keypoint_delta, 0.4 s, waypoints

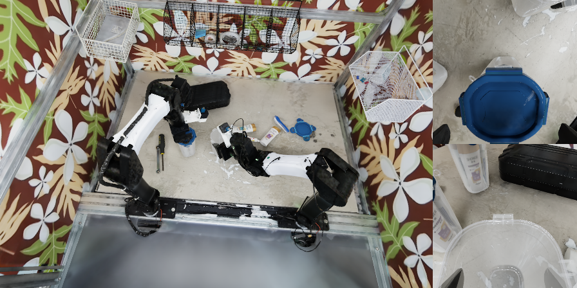R 32 834 458, -52 49 70, 80 0 60, 72. L -119 768 459, 14 99 5, 32 0 -95, 93. Camera 944, 1 88 47, 100 -2 0

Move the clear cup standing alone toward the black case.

R501503496504502500496502496 L500500500501500496499500504
